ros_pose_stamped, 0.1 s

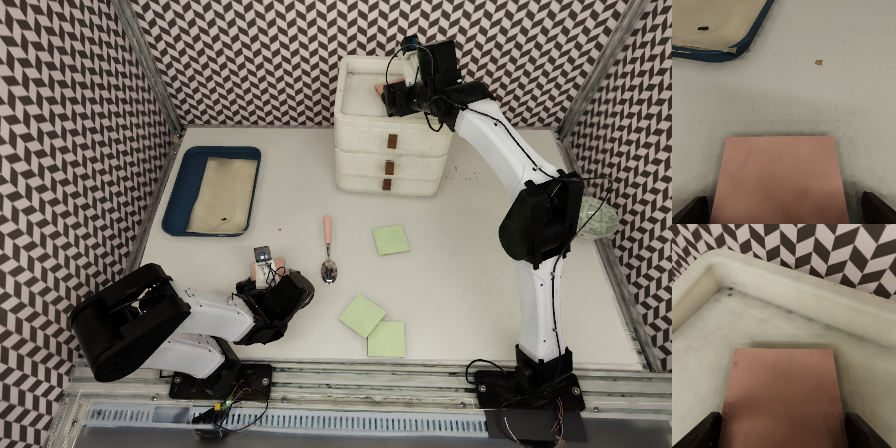R 567 -60 266, 78 32 -54, 38 -93 0, 76. L 229 233 15, 81 21 -55, 24 -97 -1, 93. Camera -198 47 859, 57 4 -82, 3 -100 -2
right_pose: {position: {x: 0.5671, y: -0.0595, z: 0.2664}, orientation: {x: -0.860, y: -0.167, z: -0.472, w: 0.094}}
right_gripper: {position: 0.0755}
left_pose: {position: {x: 0.2288, y: 0.2328, z: 0.0148}, orientation: {x: -0.874, y: -0.105, z: -0.469, w: 0.062}}
left_gripper: {position: 0.0930}

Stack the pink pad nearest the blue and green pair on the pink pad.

right_pose: {position: {x: 0.5682, y: -0.0593, z: 0.2595}, orientation: {x: -0.861, y: -0.167, z: -0.471, w: 0.093}}
right_gripper: {position: 0.0341}
left_gripper: {position: 0.0938}
